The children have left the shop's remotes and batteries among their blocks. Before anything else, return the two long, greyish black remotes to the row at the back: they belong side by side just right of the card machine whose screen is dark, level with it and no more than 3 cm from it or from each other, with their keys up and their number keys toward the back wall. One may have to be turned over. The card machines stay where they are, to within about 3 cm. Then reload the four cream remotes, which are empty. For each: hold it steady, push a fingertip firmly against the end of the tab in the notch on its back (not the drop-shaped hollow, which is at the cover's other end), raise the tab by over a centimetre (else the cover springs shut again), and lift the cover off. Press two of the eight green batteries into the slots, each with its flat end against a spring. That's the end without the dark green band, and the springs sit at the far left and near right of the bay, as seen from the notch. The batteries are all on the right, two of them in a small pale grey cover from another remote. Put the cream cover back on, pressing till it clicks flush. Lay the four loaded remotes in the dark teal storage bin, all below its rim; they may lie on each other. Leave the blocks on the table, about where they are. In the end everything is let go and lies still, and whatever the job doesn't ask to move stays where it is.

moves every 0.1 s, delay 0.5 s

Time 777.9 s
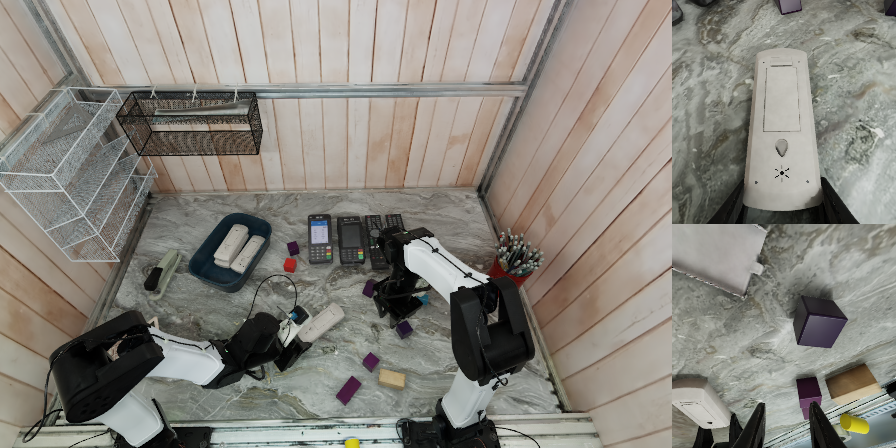C550 R531705346484597479562493422032 L479720344560564548562500422048

R511483505508497501500 L509478507504500495500
R511483504508497500500 L510476507504500495500
R509483504509498500500 L510477508504500494500
R506484505509498500500 L511477509505500494500
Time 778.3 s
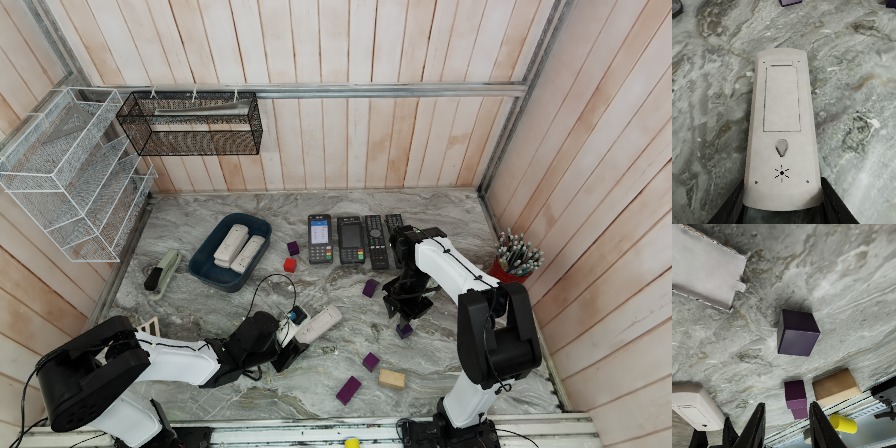C550 R536704346484596479563494422032 L477720343558567546562500422048

R503485505508498500500 L512478509505500493500
R503485506508498501500 L512478509505500493500
R502485507508498501500 L512478510505500493500
R502485507508498501500 L512478509505500493500
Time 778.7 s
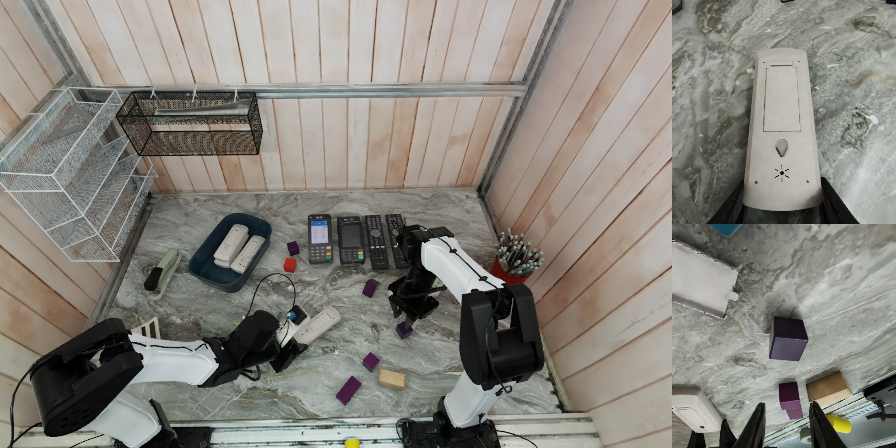C550 R539704345484596479563494422032 L476719342557568545562500422048

R501487506507498500500 L511479509505500493500
R501490506505499500500 L509484507504500494500
R501494505504500500500 L506490505503500496500
R500497504 L504494503502500497500
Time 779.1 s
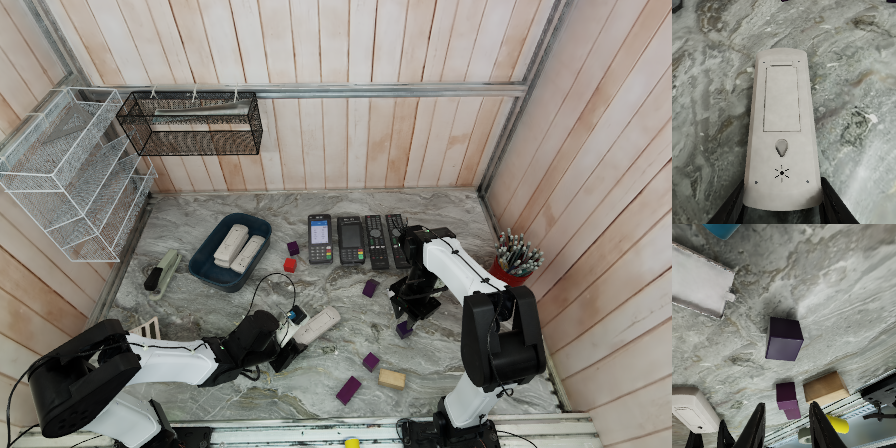C550 R539703345484596479563494423032 L476719342557569545562500422048

R500499503 L503496502
R499500502 L502498501
R499501502
R499501502
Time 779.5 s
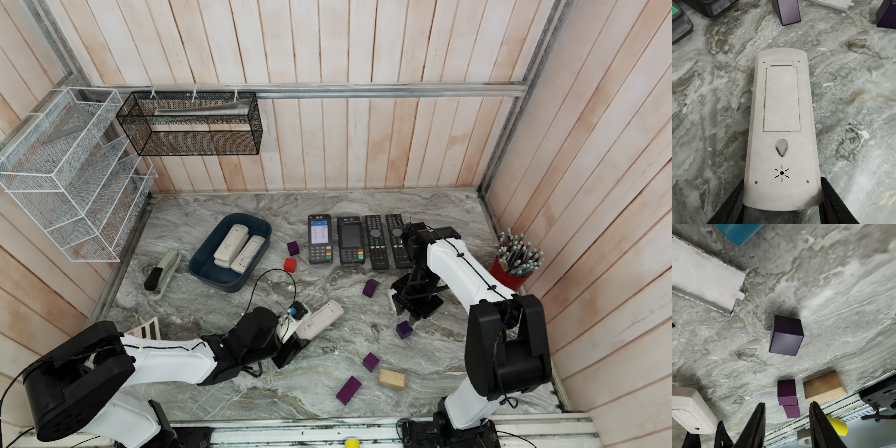C550 R540700346484597484564498423032 L478715344560565547562500422048

R499501502
hold
hold
hold
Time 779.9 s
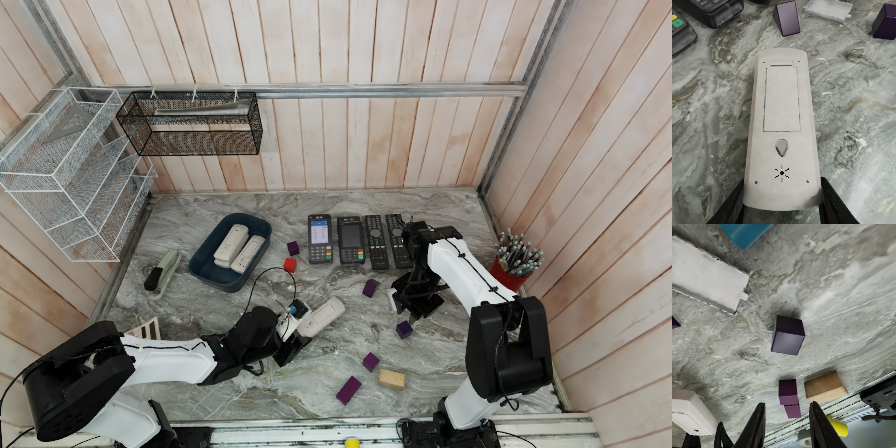C550 R540699346484598485564499423032 L479713345561563549562500422048

hold
hold
hold
hold
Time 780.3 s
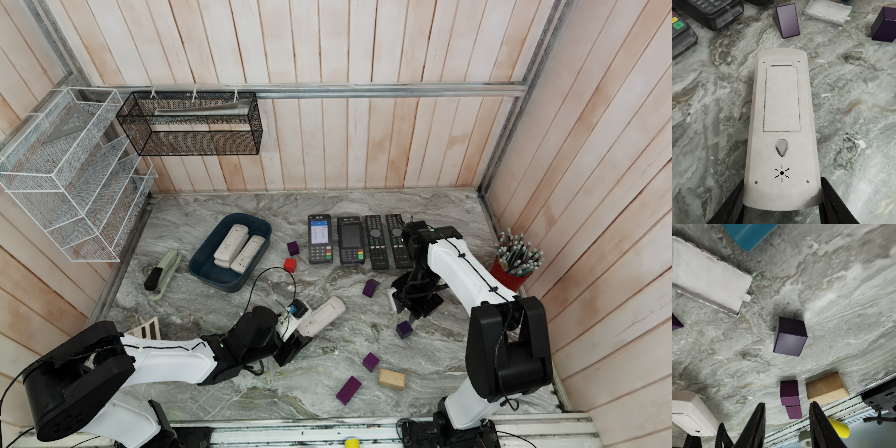C550 R540700347484598486564500423032 L479713345561562549562500422048

L497496502499499501500
L495490505
L485485515497496502500
L476481523497494503500
L470482527495492505500
L468488525494494507500
L468492522493495508500
L467494520493496508500
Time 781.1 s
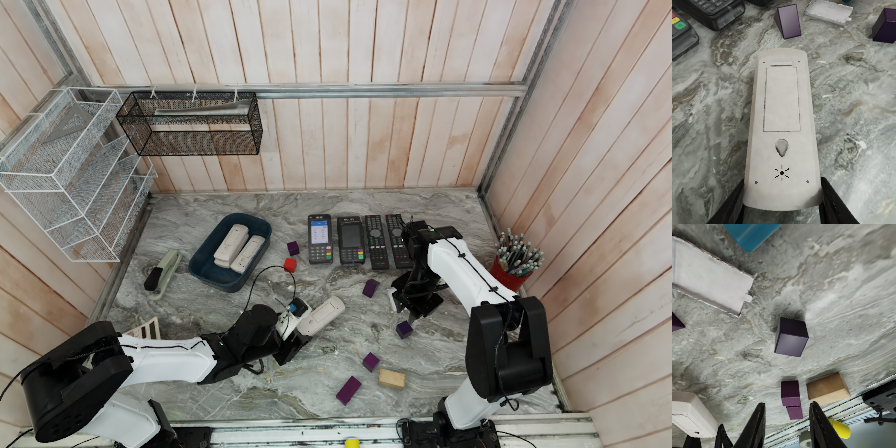C550 R540700347484598487564500423032 L479712346561563549563499422048

L477498509494499506500
L478496510494499506500
L476494513494499505500
L471489521494497505500
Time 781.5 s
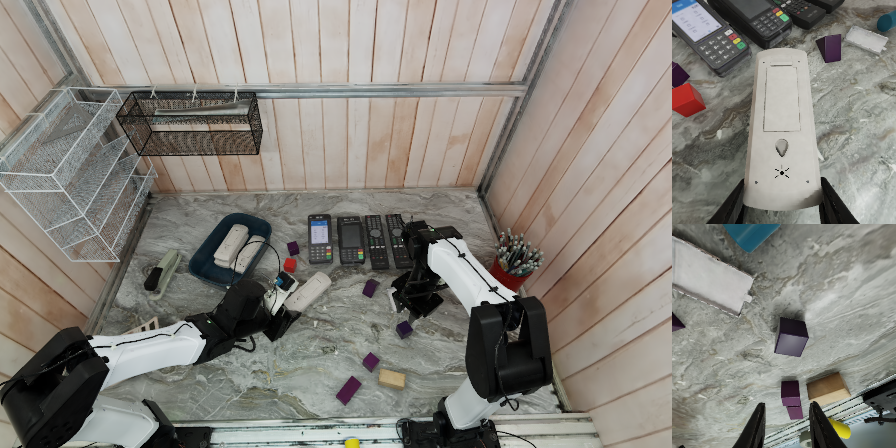C550 R540700347484598487564500423032 L471704358555563554572498430048

L478494514495498505500
L480499512493499506500
L478504512491499506500
L472501518490497506500
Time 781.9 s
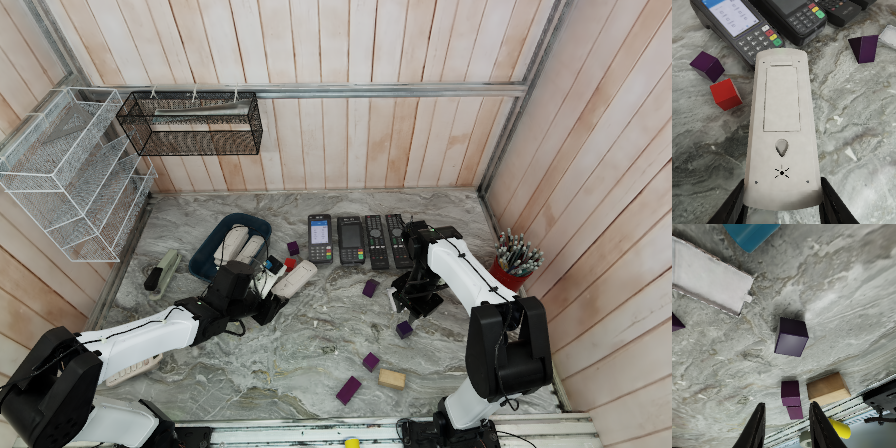C550 R540700347484598487564500423032 L463701365549568554576498435048

L477502512492497505500
L479501511492498505500
L478502512491498505500
L473499519491497505500
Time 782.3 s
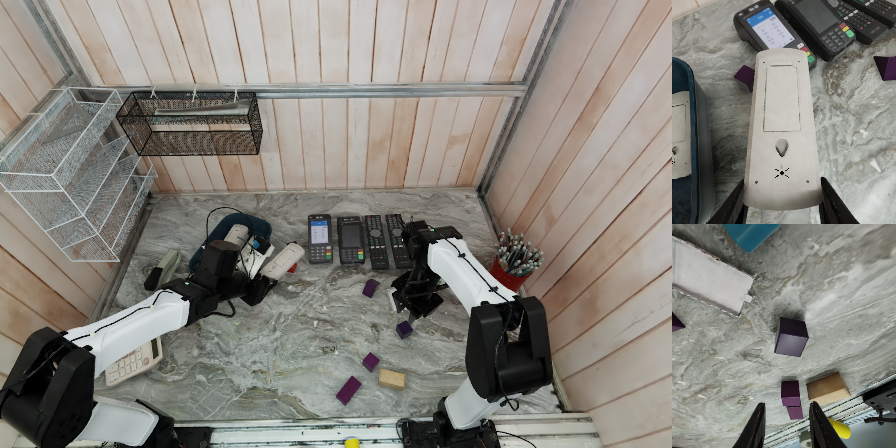C550 R540700347484598487564500423032 L456694373545569557579498439048

L478502513492497505500
L479502511492498505500
L478502511491498505500
L473499518490497505500
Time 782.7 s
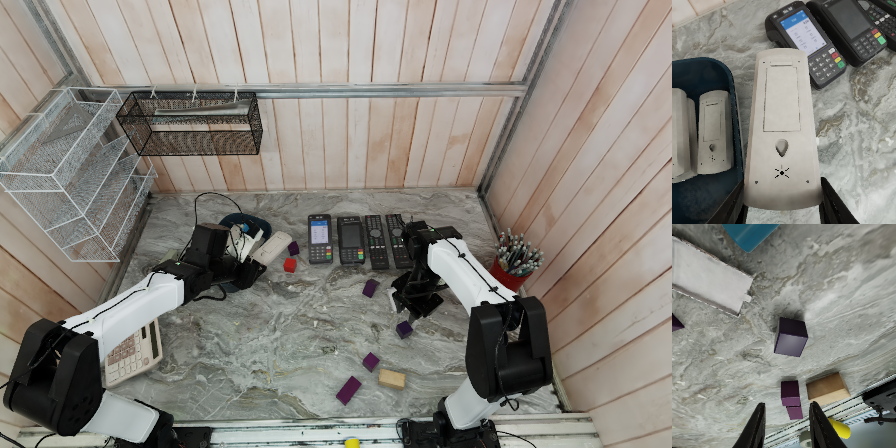C550 R540700347484598486564500423032 L448691381540572557583499444048

L477502512492497504500
L480504509491498504500
L482508506490498504500
L485511506491498504500
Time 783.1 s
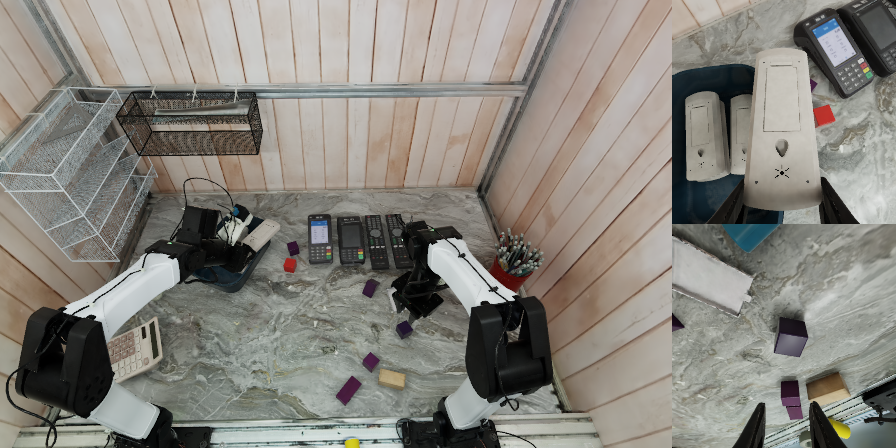C550 R540700347484598486564500423032 L441687389534574557586499449048

L487513502492499503500
L492523495493500503500
L495529494494501503500
L496538495495501502500
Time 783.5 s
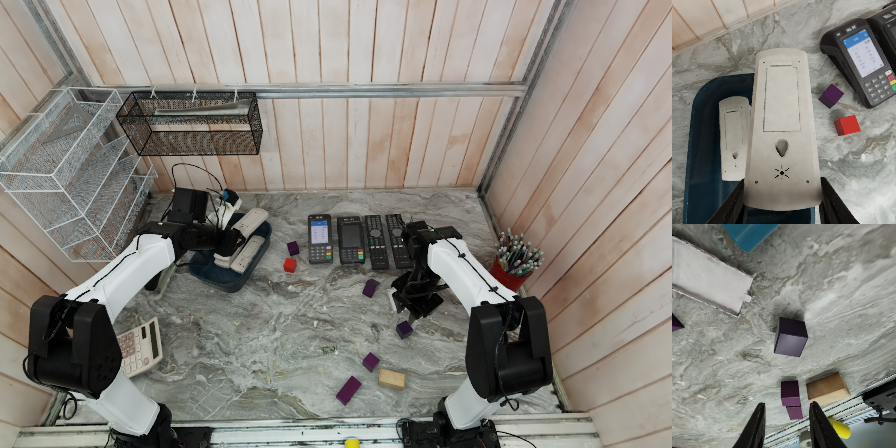C550 R540700347484598486564500423032 L434683397530577557589500454048

L496546495495501502500
L496547496495501502500
L497541498497501502500
L498533499
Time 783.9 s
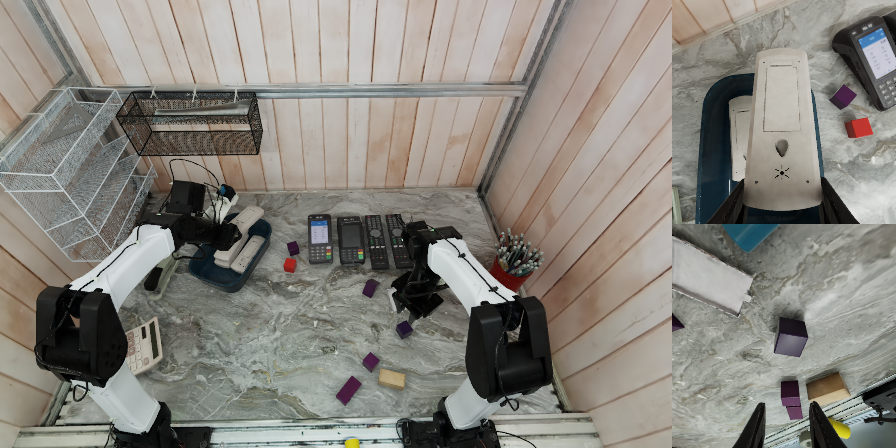C550 R540700347484598486564500423032 L431684399528578555590499456048

L498523499
L497521499
L497521498
L497523496497501502500
